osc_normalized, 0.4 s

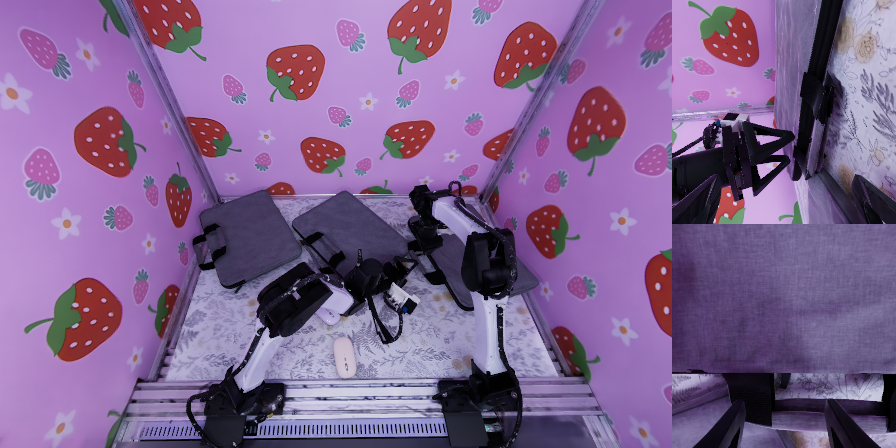R 447 -245 71, 8 -15 -99, -96 -28 -4, 57. L 325 -163 97, 43 -88 -23, -11 20 -97, 92. Camera -123 63 879, 64 0 -77, -1 -100 -1

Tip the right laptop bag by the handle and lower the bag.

[0.090, 0.042, 0.034, 0.058, -0.190, -0.002, -0.88, 0.000, 0.000, 0.000, 0.000, 0.000, 0.000, -0.99]
